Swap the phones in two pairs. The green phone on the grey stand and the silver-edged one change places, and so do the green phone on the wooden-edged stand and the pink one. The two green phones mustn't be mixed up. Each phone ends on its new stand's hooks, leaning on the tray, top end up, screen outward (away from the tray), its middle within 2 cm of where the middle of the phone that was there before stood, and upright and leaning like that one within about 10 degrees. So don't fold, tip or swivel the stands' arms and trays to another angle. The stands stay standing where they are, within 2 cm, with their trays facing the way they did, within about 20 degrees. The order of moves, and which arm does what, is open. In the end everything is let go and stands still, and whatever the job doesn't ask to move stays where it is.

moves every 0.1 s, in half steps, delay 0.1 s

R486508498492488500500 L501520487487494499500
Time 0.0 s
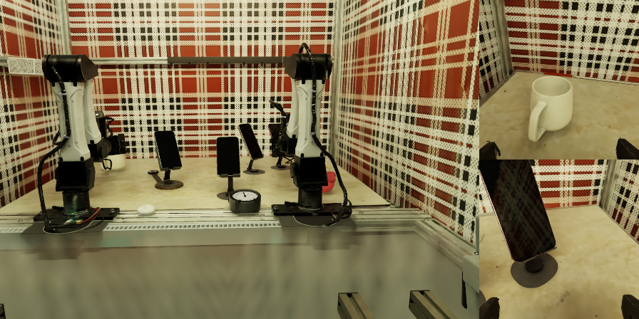C512 R547561574519522596598498481090 L379553563480506598598492520089

R474516495483476501500 L502538477474490498500
R467496494483464501500 L514530461469488499500
R466470496487456502500 L522518449470486500500
R462448500493450502500 L528508439470484500500
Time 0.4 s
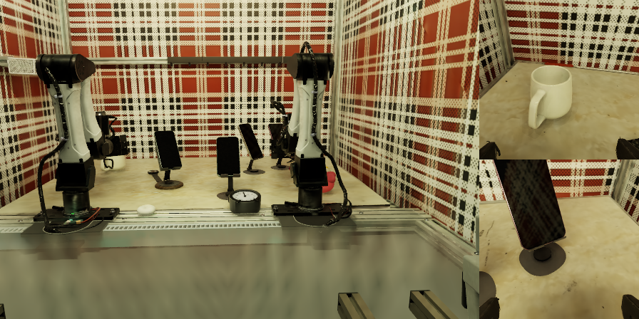C512 R544562572508529595600499492090 L383553560479513597597494522089

R456438503493446502500 L528514434469480499500
R452444502493442502500 L527518429464476497500
R450450498493440499500 L525516431463474499500
R453462495493440499500 L528504434466474499500
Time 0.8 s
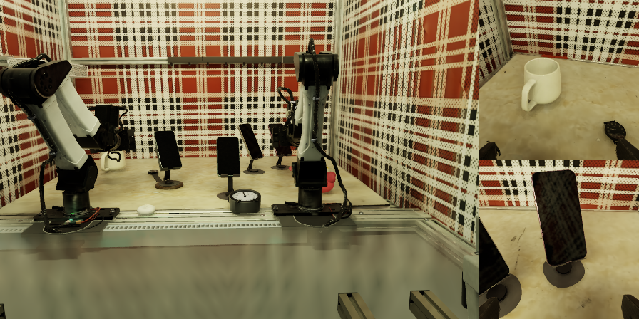C512 R541551574485529594599500515090 L393549550477522595597494525089

R453468492494442497500 L528496434472474498500
R459476492499454499500 L510504444477476501500
R460482490499454499500 L510500444479476502500
R460490490499452499500 L517494445480476501500
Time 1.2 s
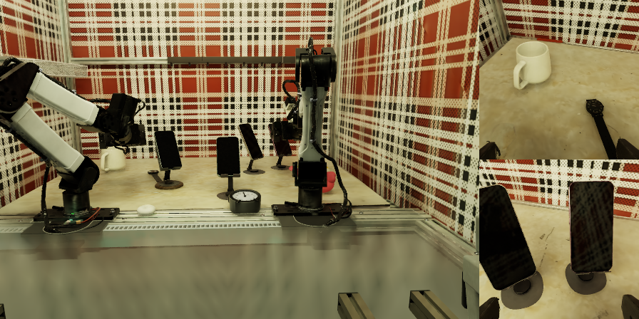C512 R536548573462532587592502539090 L402548542473534590595496530089

R471490496500462497500 L519484455487482499500
R469494496500458497500 L522484458490480499500
R467496492499454499500 L521496454486478501500
R467496497499450499500 L540490453484480499500
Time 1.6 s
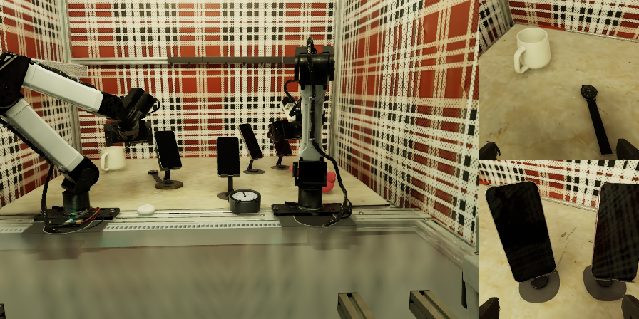C512 R533548573449534579585502553090 L410546537472541587595496532089

R467494497500450497500 L543486456484478499500
R470494500501456499500 L539492457485476502500
R475494501501464499500 L541492459485476502500
R480494501503472500500 L528492466487478505500
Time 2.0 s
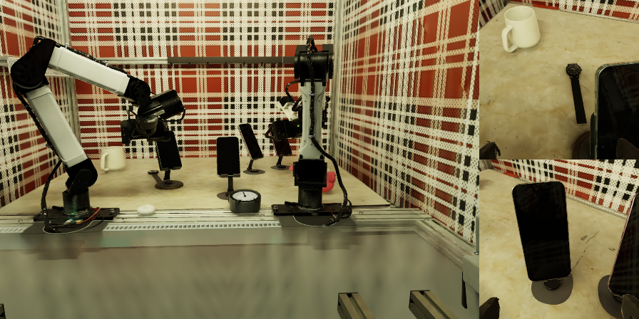C512 R529548575434535567572501570090 L425545532469551580593498537089

R482496505503480500500 L533494473489482503500
R482496508501486501500 L542496478486484503500
R481496512501490501500 L557498482485486505500
R484494512501492501500 L545498484487488505500
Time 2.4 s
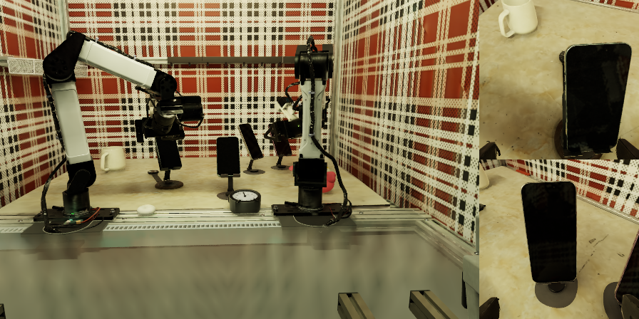C512 R529549576432535564569501572090 L435545530466556576590498543089

R475498512501492501500 L539500487487490505500
R472500515501492501500 L531500490489492506500
R471500517501494501500 L535498494490494505500
R478496518 L524500495492496506500
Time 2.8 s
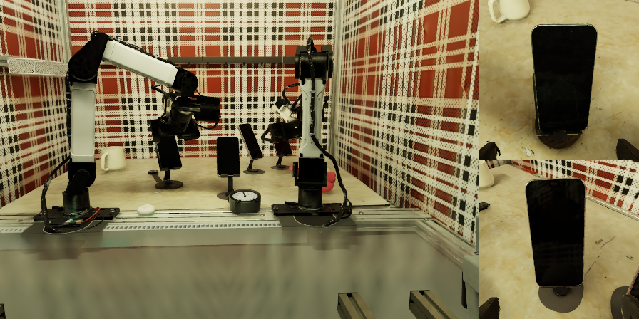C512 R524551576429536561566502575090 L446546530465560572589498546089

R488490516 L508504500493498507500
R496488516 L499508507495500509500
R499488513 L495506509496500510500
R499490513 L491508510498500509500
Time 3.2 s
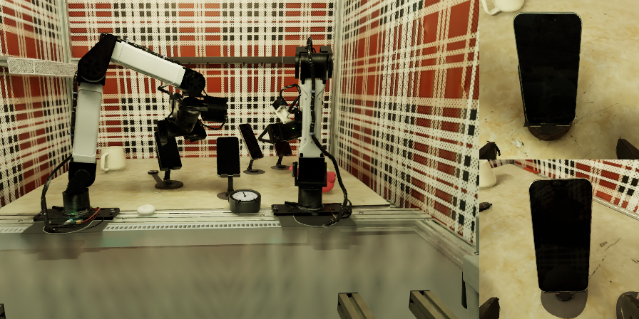C512 R523551577429535561566502575090 L448547530465562571589497546089

R499490510 L482508511498498511500
R499490510 L476508511498498511500
R498490509 L472512510496498513500
R497494506 L469514510496498513500
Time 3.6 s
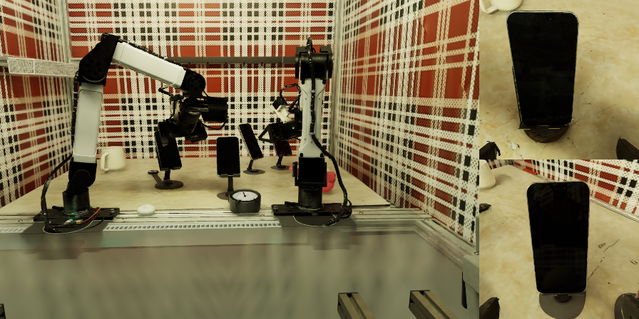C512 R523550578429534561566501575090 L447549532465562570588498547089

R497498503 L472510510496498513500
L476504505498500511500
L480500501498500511500
L480500501498500511500
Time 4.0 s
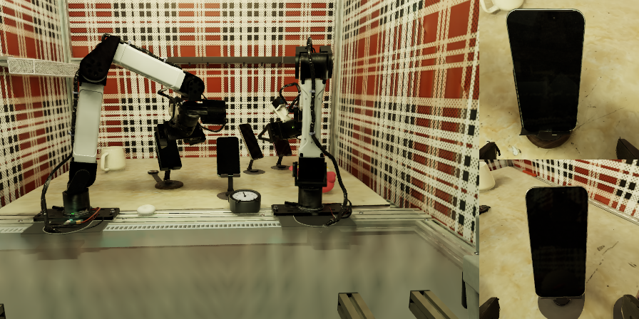C512 R523550578429534561566501575090 L446550533464562570588498547089

L480496501498500511500
L482496499498500511500
L482496499499500510500
L484498499498500509500
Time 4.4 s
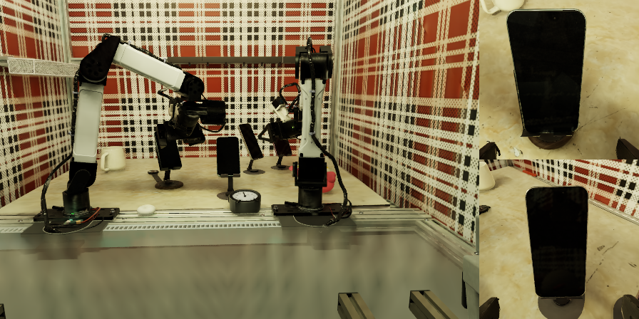C512 R523550578429534561566501575090 L445550533462562569588501547089

L487496499500500506500
L493494499
L497494500
L499494501
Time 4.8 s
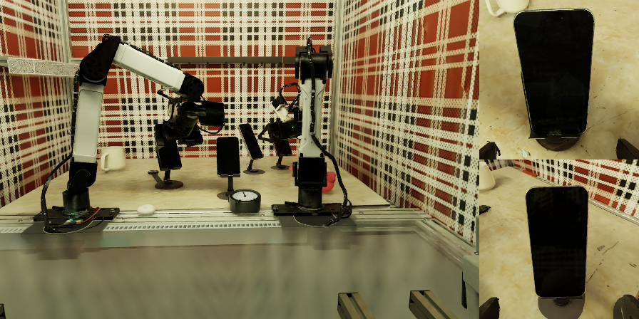C512 R523550578429534561566501575090 L444551533461561568588504547089

L501494501
L501496501
L501496501
hold
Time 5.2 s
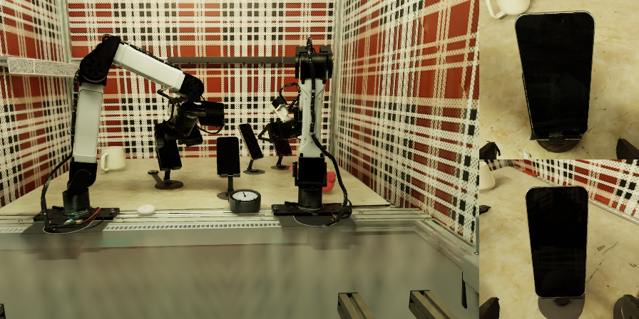C512 R523550578429534561566501575090 L443550533461561569588504547089

hold
hold
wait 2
R492494512 L501496514500502500500
R484486523500504500500 L500488527499506501500
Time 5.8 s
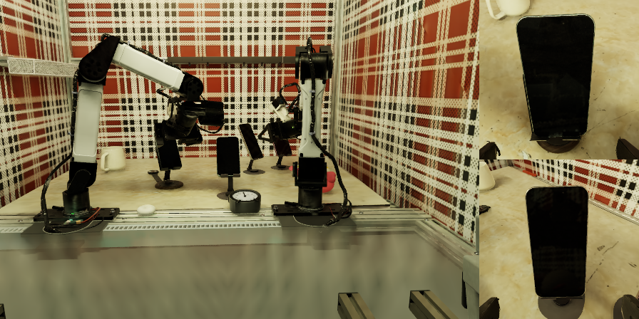C512 R523550579429534561566501575090 L443550533461561569588503547089

R465478538 L487478547500504500500
R455474543501502501500 L478472556
R459476541 L481472553503502497500
R468484535 L487480547503502497500
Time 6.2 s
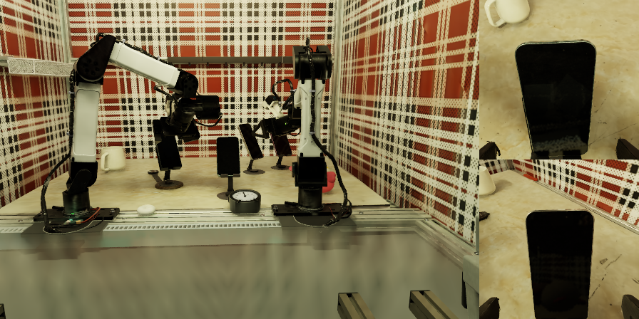C512 R515546584428534561564500576090 L439546540461561569588503547089

R476492529500504503500 L492488539
R477496525 L492492536
R481496523 L494492530501500499500
R485494519501502501500 L497494524
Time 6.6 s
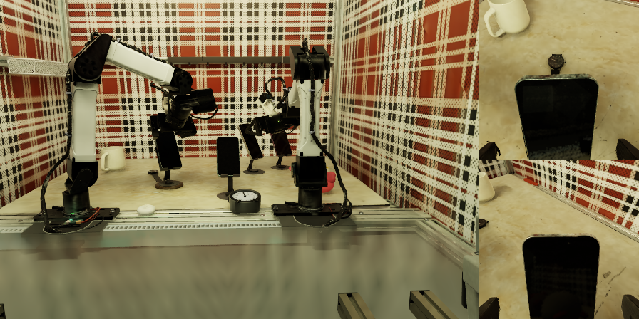C512 R511546588428534561565501576090 L437545546461560569588502548089

R489494517 L495498520
R489498515 L497500519
R488500513 L494502519
R487502515500500500500 L492504517500498497500
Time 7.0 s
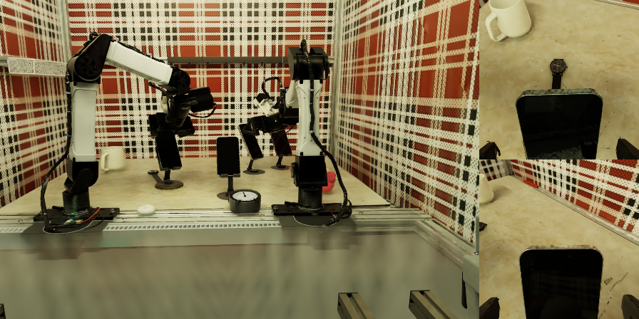C512 R508546590428533561565501576090 L435545548460560569588504548089

R491498513 L495504514
R496498510 L501502511
R500498506 L505502507
R502500504 L506502505
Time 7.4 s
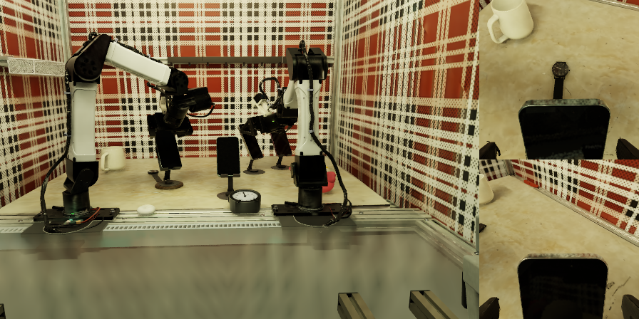C512 R507546591428533560564500577090 L434545549459560569587504549089

L506502505
L506502505
L504502504
L504504504
L503504503
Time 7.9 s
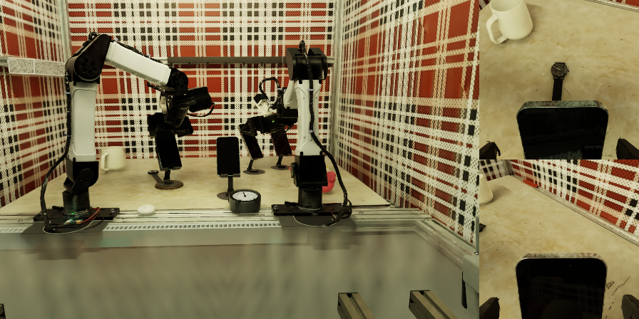C512 R507546591428533561565501576090 L434545549460560569587503549089

L504504501
L503504500
hold
hold
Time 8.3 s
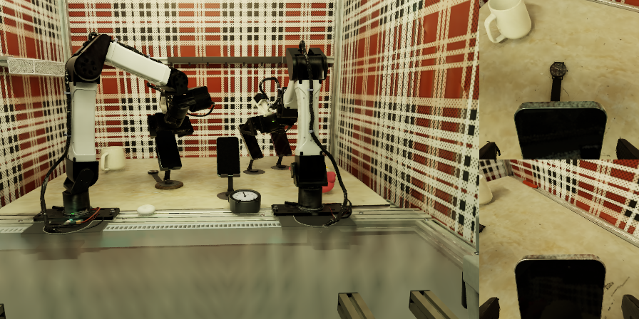C512 R507546592428533561565501576090 L434545549460561569587502549089

hold
hold
R492502509 L501510511500502500500
R485504516501502501500 L501518523
R478506521 L496524529
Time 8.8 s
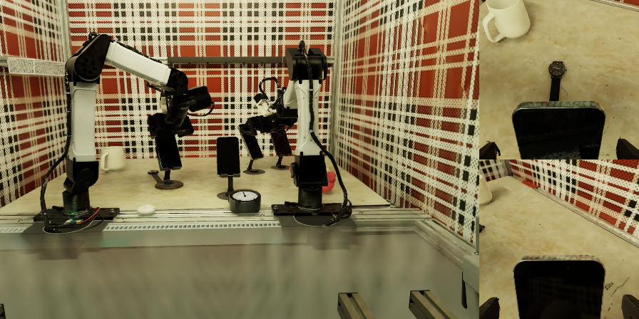C512 R506546593428533561565500576090 L434545551461561569587501548089

R474508520 L491532527
R474506520 L488536522
R477506519501500499500 L485536519496502504500
R485504513 L492526512
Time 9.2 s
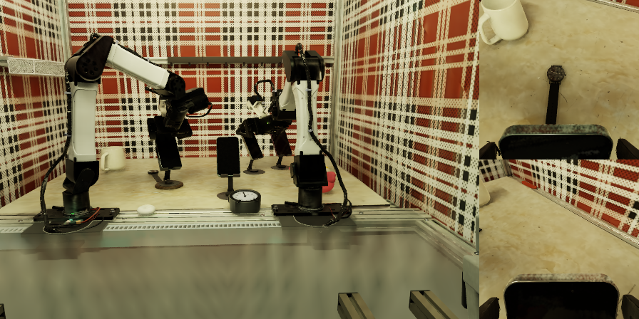C512 R501548596428533561564501576090 L432549555460561569587502549089

R493502507 L496514507500500503500
R499500501500500500466 L501508501501502501467
R500498500500500500466 L500504500501500501467
R500498500500500500482 L499504499500500503482
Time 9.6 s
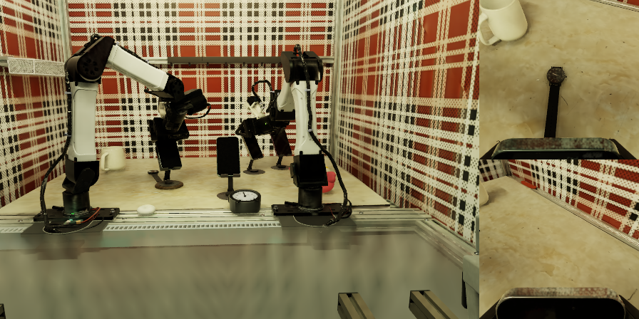C512 R501548597428533561565500576071 L432550556461561569587501549071

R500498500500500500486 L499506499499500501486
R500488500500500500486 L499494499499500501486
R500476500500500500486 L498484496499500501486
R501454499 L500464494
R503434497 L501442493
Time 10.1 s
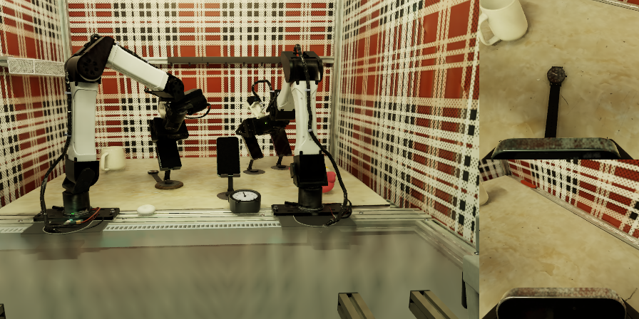C512 R501548597428535560565502576071 L431549555460562568588503548071

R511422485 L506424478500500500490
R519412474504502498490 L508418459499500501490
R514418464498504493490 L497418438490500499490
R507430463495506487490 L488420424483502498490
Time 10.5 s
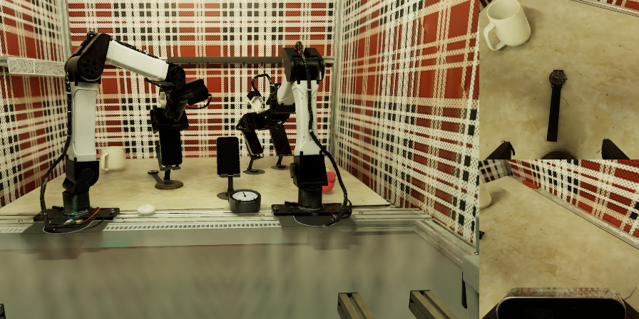C512 R502541595429537560565504576071 L434538553462562568588502548058

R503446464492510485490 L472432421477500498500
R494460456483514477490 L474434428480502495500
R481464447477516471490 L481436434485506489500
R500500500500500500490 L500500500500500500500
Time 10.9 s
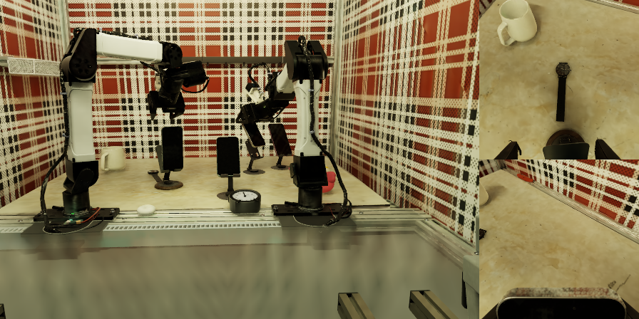C512 R499536590436549559569504572071 L432526544466569563589502546057

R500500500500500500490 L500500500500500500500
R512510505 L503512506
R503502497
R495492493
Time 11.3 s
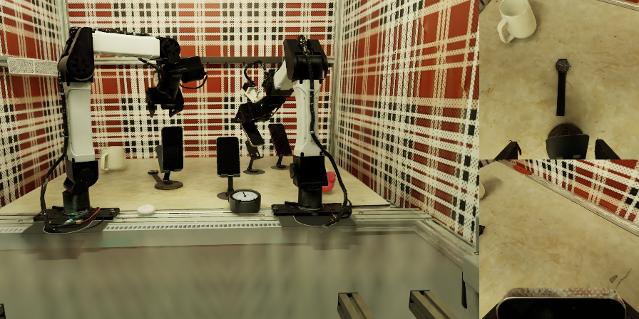C512 R500537591437549560571504571071 L432527544466570563589502546057

R497492494
R497492494
R498492493
R498492493
R499504489493506493490 L502494483507494504533
R501516482484516485490 L504490466513488504533
R489516474478520480490 L526492451520490505518
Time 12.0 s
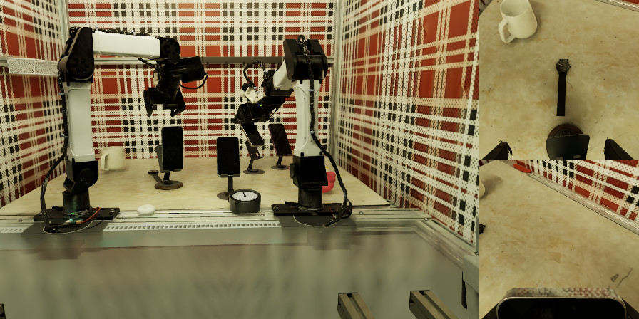C512 R499540590439553559572505570071 L433527542465568564588502547089

R482504473478522480490 L544496446524494506500
R483488477484522482490 L549498453527496506500
R476486476482526478490 L543514458530498509500
R470492470478530474490 L538526464536498511500
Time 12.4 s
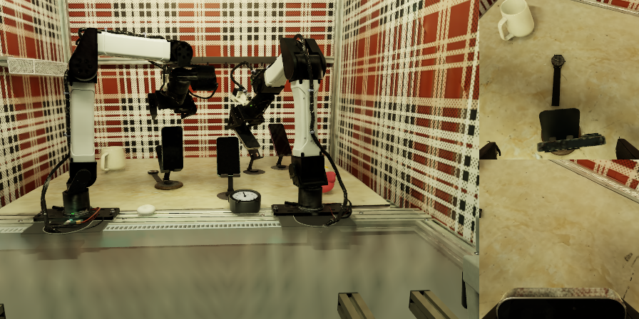C512 R492542585451567555577504563071 L443529533464559572589500545089

R479492478482524481490 L520524478529498510500
R475510480478526480490 L508532491528496514500
R471536481471530476490 L500532503528494514500
R461558483465532473490 L495532509528494517500
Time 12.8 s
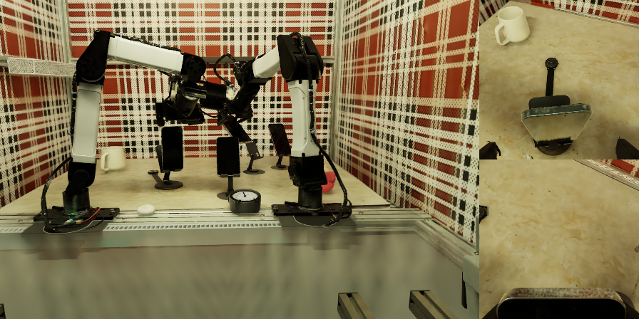C512 R486540582460574554582502557071 L446534530461550578589499545089

R448568477463530475490 L496530510525496517500
R468562479469526477490 L495518509519498512500
R481566482469528477490 L492510509515498511500
R482568484469528477490 L491508510512498511500
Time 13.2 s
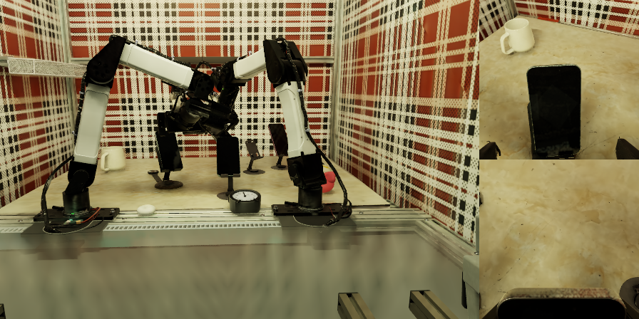C512 R474549578472585544586503550071 L445538532457541580588500547089

R484562485472526480490 L491510510510498512500
R478572480469524480490 L492510506506500511500
R479578475468524479490 L492506503505500510500
R484570480471522481490 L490502502503500508500
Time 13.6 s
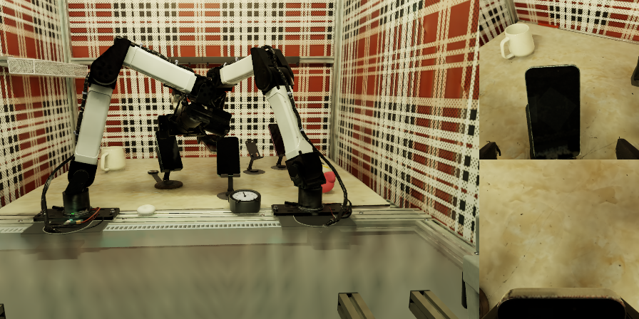C512 R467557576481592534591503542071 L446540532456537582588501547089

R488568484475520483490 L492502503503500506500
R495560485479518484490 L490502502502500507500
R495550490482514487490 L492502500502500507500
R497544492485512487490 L493500502
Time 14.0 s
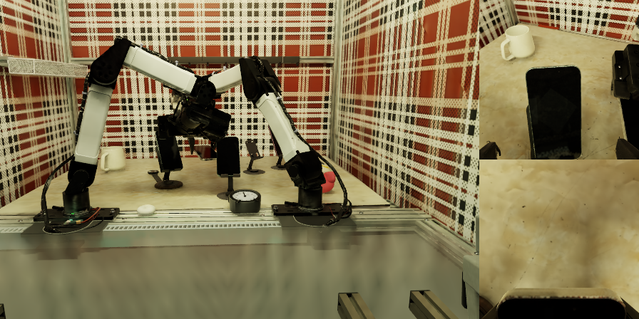C512 R462566575487596526594503535071 L445540533456536582588501547089

R500540492487510488490 L496500502
R508530491490508488490 L494500500
R511530491491506489490
R512528492491504489490
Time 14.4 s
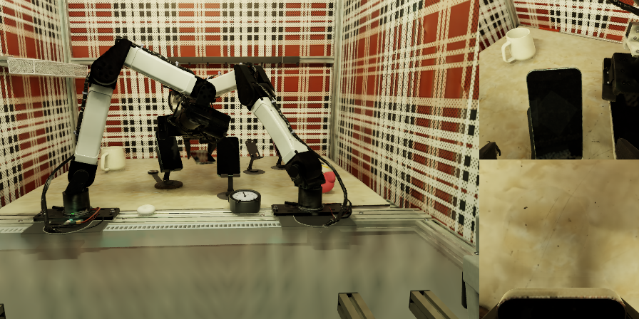C512 R460570575490597523595503532071 L445540533455535582588502547089

R510530495492504490490
R508532494492504490490
R508534491491504489490
R507532493492504490490
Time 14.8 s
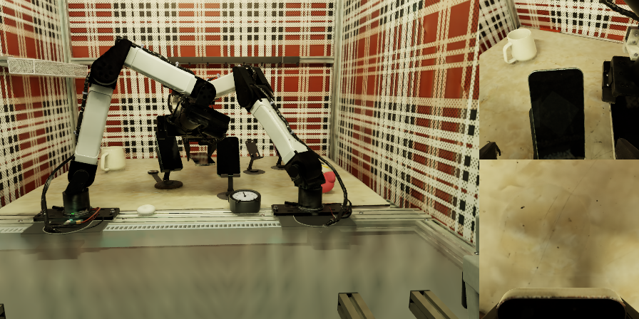C512 R459572575491597522595502531071 L444540533455535582588503547089

R508526494492502490490
R512520492494502492490
R514516494494502492490
R514514494494502492490
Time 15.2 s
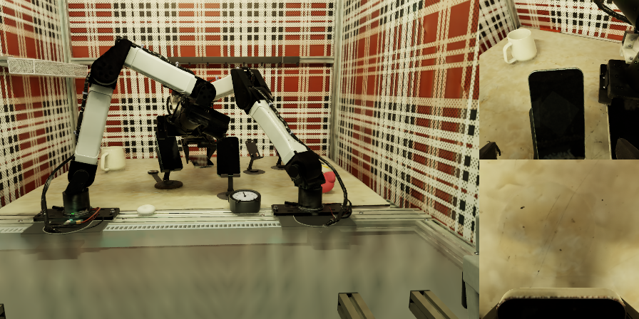C512 R459573575491597521595502531071 L444540533455535582588503547089

R514514494494502492490
R514514494494502492490
R514516494494502492490
R513512495495502493490
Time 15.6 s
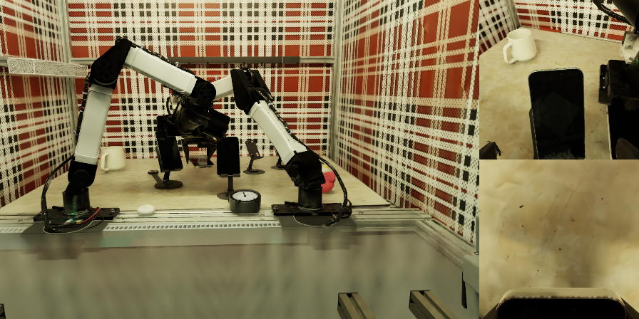C512 R459574575493598519595501531071 L444540533455535582588503547089

R510506498
R506498500
R503496503
R502496504
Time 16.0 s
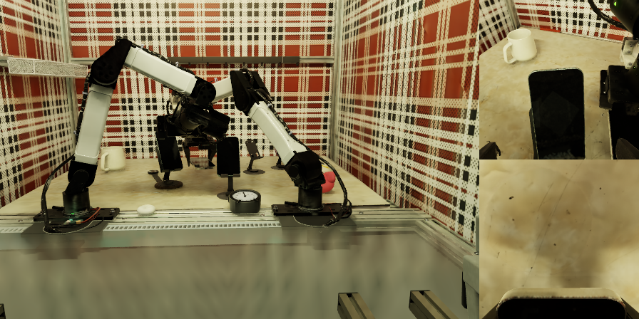C512 R460576574495598518595499530071 L444540533455535582588503547089

R500496503
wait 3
R494496513512500505490
R488496527522502509490
R491506524526502510490
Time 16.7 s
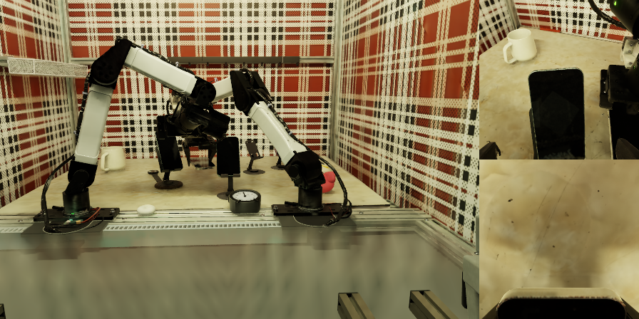C512 R461579575496598521595498530071 L444540533455535582588503547089

R495502517526502510490
R492490515526500513490
R485480516525500514490
R482482514523498513490
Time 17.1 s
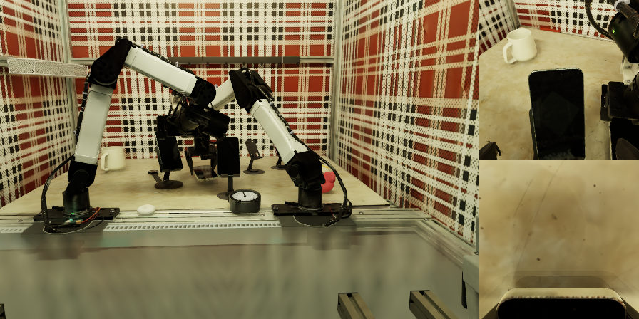C512 R462584575495596527596497529071 L444540533455535582588503547089

R485486511519498512490
R487492505515498508490
R490494505510498507490
R490496505509498505490
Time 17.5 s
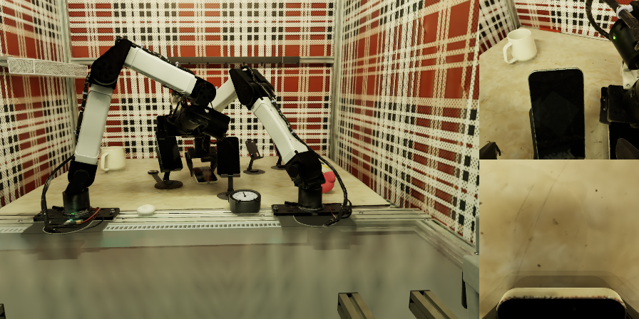C512 R462585576494595530596498529071 L444540533455535582588503547089

R492496503509498505490
R490496502507498504490
R489496501506498505490
R490496499504498504519
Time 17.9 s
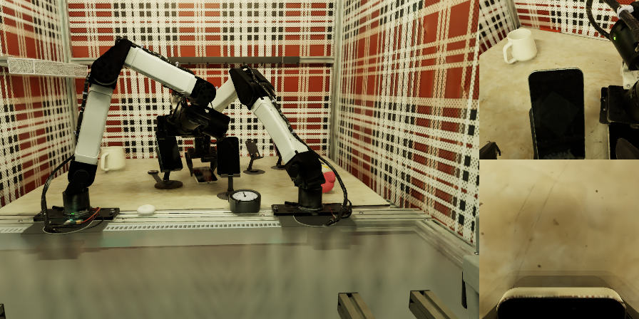C512 R462585576493595530596498529071 L444540533455535582588503547089

R489496498503498506519
R489496498502498504515
R491498495
R492488490
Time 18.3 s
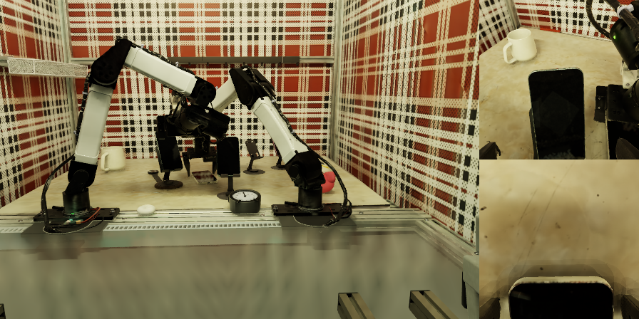C512 R462585576492595531596498529089 L444540533455535582588503547089

R494478489
R497470486
R499460483
R502442480
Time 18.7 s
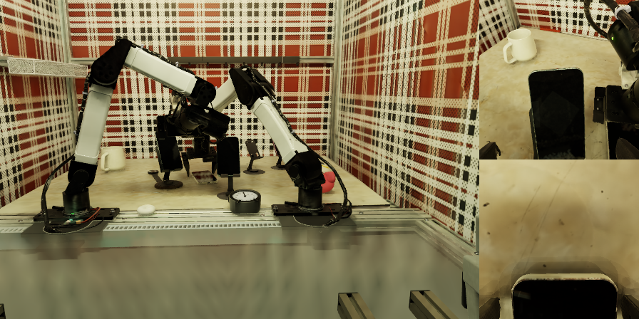C512 R461585575493595530596498529089 L444540533455535582588503547089

R502424477
R515420478 L503504500
R527422479502496504500 L507506501497502500500
R553436486 L506510508491500498500
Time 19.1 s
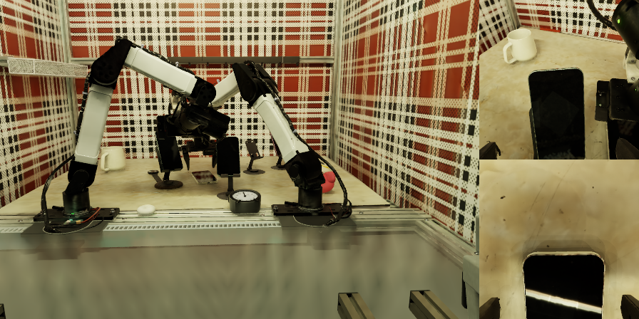C512 R462575573491595531596499529089 L445540533455535582588503547089

R576454491 L503514514487500494500
R579474494 L502512515485500492500
R579486499 L493508531482498487500
R566488496499494501500 L486502542482496481500
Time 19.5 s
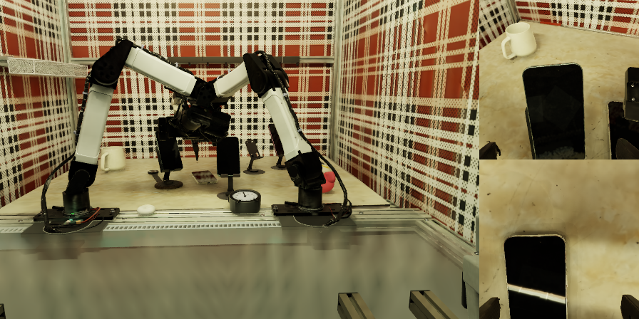C512 R475570573492595531596499527089 L444543537453541578587506549089

R546490494500494503500 L485496537485496481500
R525488493503492503500 L487496535489498482500
R511488497504492504500 L494500527491500486500
R508494494503494503500 L493500526494500486500
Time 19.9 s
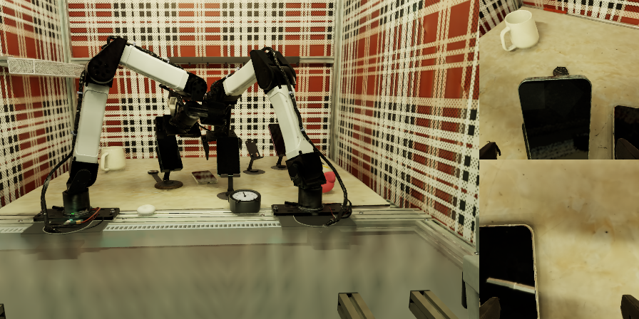C512 R480569572492595531596499528089 L440544542453549573585505552089

R510494492500494503500 L490496526495500487500
R508494494 L494492519498500487500
R507492495 L498490514499502489500
R505492494 L498492511501502490500
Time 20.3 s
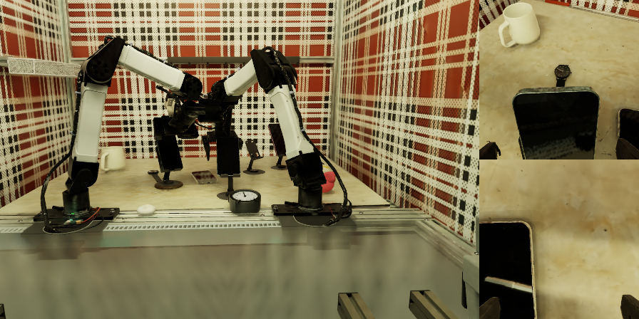C512 R481570572493595530596499528089 L438546545452552571584505553089

R504490496 L495492512502500491500
R504492496 L492492512502500491500
R501492499 L493490510504500490500
R500494500 L499488507504500490500
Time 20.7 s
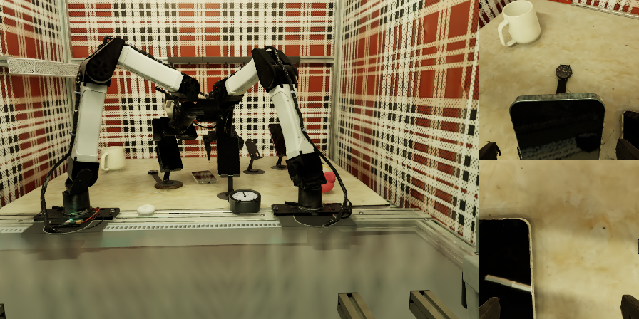C512 R481568571491595531595500530089 L436547547451553570584506554089

L503484506504500490500
L504482504505502491500
L506482503505502491500
L506482503507500490500
